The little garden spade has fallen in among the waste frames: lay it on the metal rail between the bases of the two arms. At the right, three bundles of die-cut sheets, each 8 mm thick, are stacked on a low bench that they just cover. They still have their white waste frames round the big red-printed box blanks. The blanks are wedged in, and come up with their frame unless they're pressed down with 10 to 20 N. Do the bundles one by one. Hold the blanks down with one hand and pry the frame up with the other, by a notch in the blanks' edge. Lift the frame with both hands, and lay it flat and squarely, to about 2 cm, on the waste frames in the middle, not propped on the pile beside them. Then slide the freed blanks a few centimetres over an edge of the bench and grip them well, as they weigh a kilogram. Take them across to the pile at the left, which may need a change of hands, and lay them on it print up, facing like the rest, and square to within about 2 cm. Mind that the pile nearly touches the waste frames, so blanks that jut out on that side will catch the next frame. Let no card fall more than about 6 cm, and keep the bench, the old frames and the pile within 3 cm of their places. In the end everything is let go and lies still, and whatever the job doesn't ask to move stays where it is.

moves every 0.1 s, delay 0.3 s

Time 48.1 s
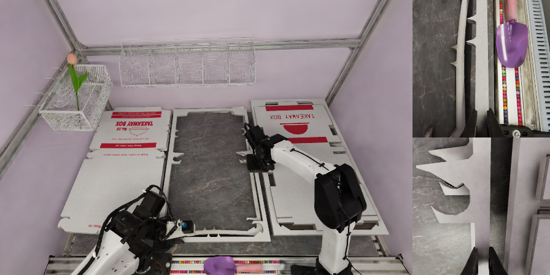C552 R549710363498598522600502500012 L476704294558581496501494400013

R502493506504501499490 L501499509507502500490
R503494503502501499490 L502498506506502499490
R504495501 L502497504504502499490
R504495500 L502497504503502499490
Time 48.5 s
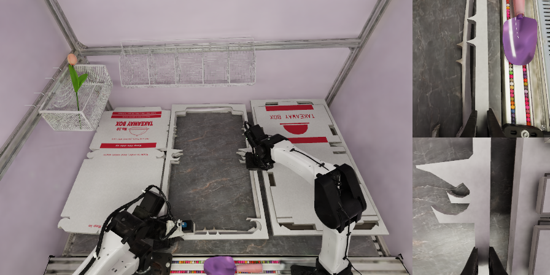C552 R547709366496596526600504501012 L475705296557582500502499400013

R504496499 L503497503503502499490
R504496499 L502497503502502499490
R504497499 L502498502
R503498499 L502498501
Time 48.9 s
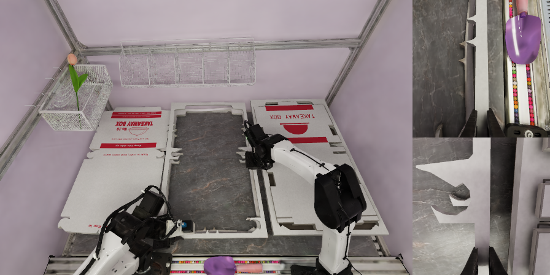C552 R547708367496596528600504501012 L475706297557582502501501400013

R501500498 L502498500
R500500498 L501498500
R500501498 L501498500
L501498500
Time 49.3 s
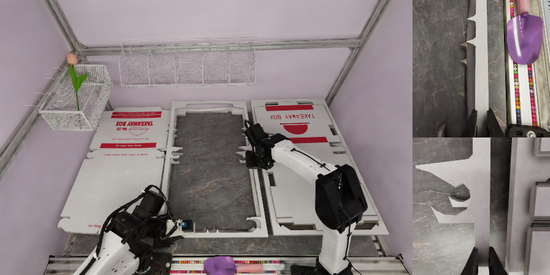C552 R548707367497596529600503501012 L475705297557582502501502400013

L501498500
L501498500
L501498500
L501498500
L501498500
R499503500 L501500500501500501490
R499505500 L501502501501500502490
R498511501 L501508503501500506490
R498517502 L501513504501500510490
R498522502 L500517504500499511490
R495524503499499501490 L499517503499498510490
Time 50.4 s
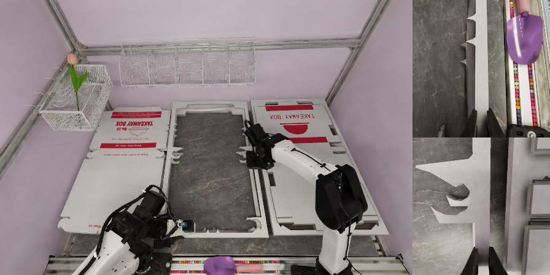C552 R548707367498596528600502500012 L476706298556583502500503400013

R491523505 L498516502499497507490
R489524505499497501490 L497516501498497505490
R489526504499497501490 L497516499497497503490
R490527503498497501490 L498517499497497501490
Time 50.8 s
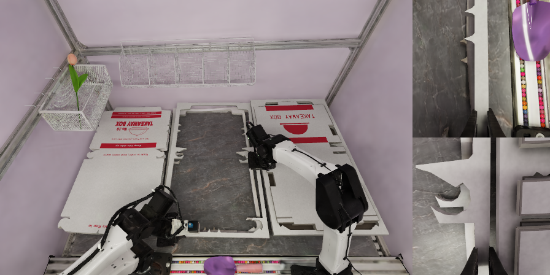C552 R551709367500596528600500498012 L476708299549587503498505400013

R490525503498498501490 L498515498497498501490
R490525502498498501490 L498515497496498500490
R491525501498498501490 L498514497496498500490
R491524500498498501490 L498513496496498500490
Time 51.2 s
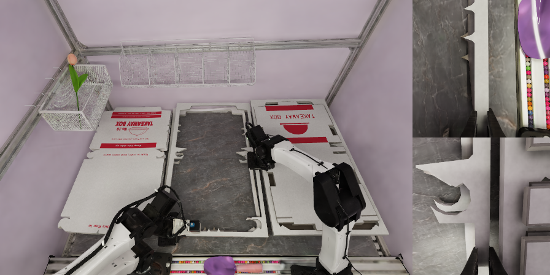C552 R550711368500596528600500498012 L476710300546589504498505400013

R491523499497498501490 L499511495496498500490
R491522498497497501490 L499510494496498500490
R492522498497498501490 L499509494496498500490
R491522498497498501490 L499509494496498500490
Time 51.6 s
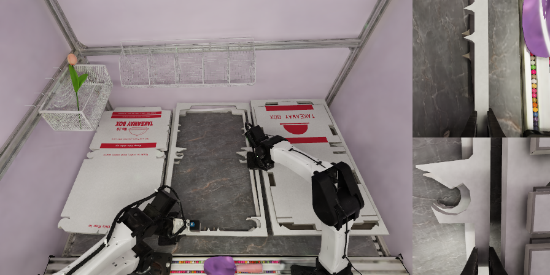C552 R550712369501596529600500498012 L476712301546589505498506400013

R491522498497498501490 L499509494496498500490
R492520498497498501490 L499507494496498500490
R495515497497498501490 L500503495496499500490
R498507497 L501500498
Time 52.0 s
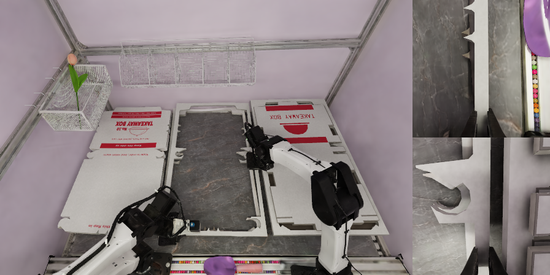C552 R550713369501596529600500498012 L476713301546589505499506400013

R500502498 L502498499
R500501498 L502498499
R500501498 L502497499
R500501498 L502497499
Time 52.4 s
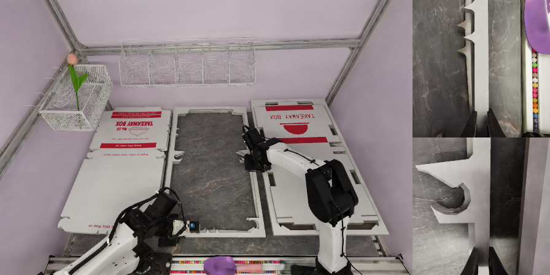C552 R548717369499596527600501499012 L475715300544590503500503400013

R500501498 L502497499
R500501498 L502497499
R500501498 L502497499
R501501498 L502497499
R501501498 L502497499
R501501498 L502497499
R501501498 L502498499
L502498499
L502498499
L502498499
L502498499
L502498499
R501500498500500500514 L502498499500500499518
R501500498500500500513 L502498499500500499518
R501500498500500499512 L501499499500500499515
R506500499 L493508497499499504500
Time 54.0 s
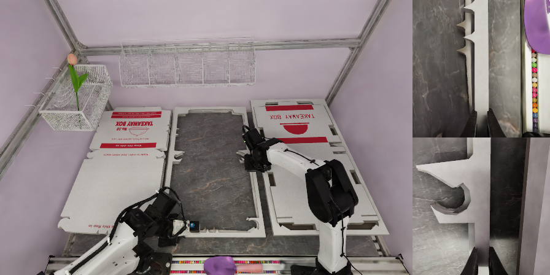C552 R548718369499596527600501500013 L475715300544590502500503400014

R507499500 L488513495498498507500
R507499500 L488514495498498507500
R506496499 L488511495498499507500
R505494499 L489506496498499506500
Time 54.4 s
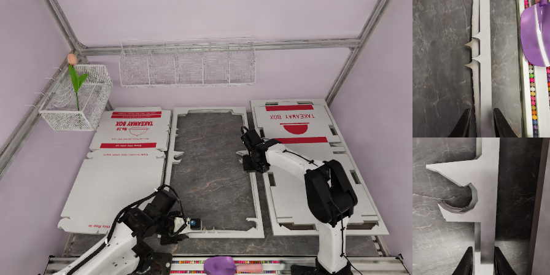C552 R546718369497596528600502501025 L479711301551586504499505400029

R504479499 L496493500498498503500
R504463499 L501482504497497500500
R508449499500503499505 L510476513495495497500
R510439502502504499505 L517476518492492493500
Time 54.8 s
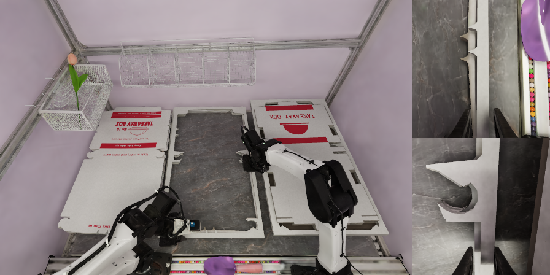C552 R546718369497596528600502501025 L477713300548588503500503400029

R509440506505505501500 L517482516491492492500
R521447508507511501506 L524485520489490488500
R533457507508517500506 L531483527488488485500
R544467506508522499509 L536481533488486482500
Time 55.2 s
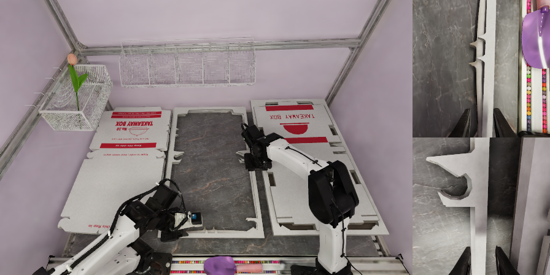C552 R548710366501598522600499501029 L479709303549587499505496400029

R551474507508525497507 L538480535488486481500
R540480506508521498500 L531482528492489484500
R537483507509521498506 L531480529492489484500
R538483507510522499506 L532480530491488483500
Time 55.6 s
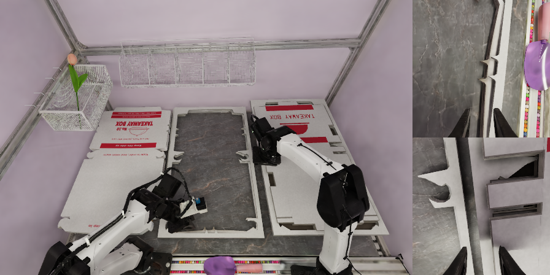C552 R558702367505597524599497488039 L485707309556582492517479404029

R534480509510520499500 L528483527492489485500
R539480511511522498506 L529482529491489485500
R541480511511523498506 L530481531490488484500
R535481509511520498500 L527482530492490486500
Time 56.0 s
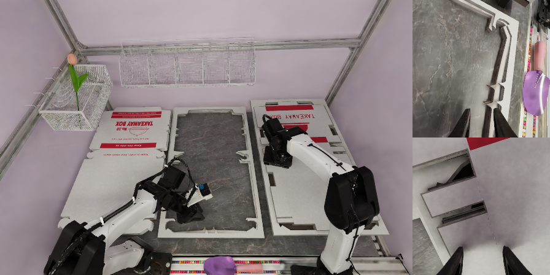C552 R570702365514597522595493469046 L493705316567574490525466409029

R538480509512521498507 L528482531492489485500
R541481509512523497506 L530480532491488484500
R536481510511520498500 L527481530492489485500
R541482511511522497506 L529480531492489485500
